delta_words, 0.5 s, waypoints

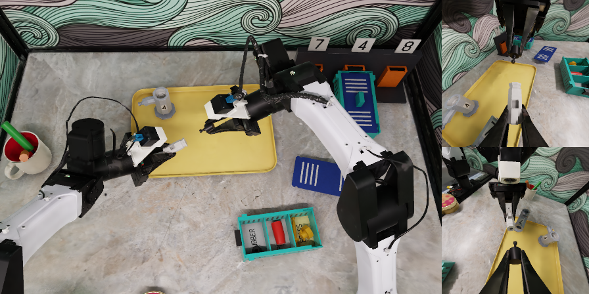R -16 710 386, -85 50 -17, -30 -20 93, 18. L -112 753 348, 82 39 42, 41 10 -91, 20. Camera 901, 0 90 43, 100 0 0

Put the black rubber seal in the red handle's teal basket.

R right 100 up 79 near 26 tipaway 19 cw 17 tipright 1 close 18 L right 78 up 16 near 91 tipnear 13 ccw 29 tipleft 10 close 20
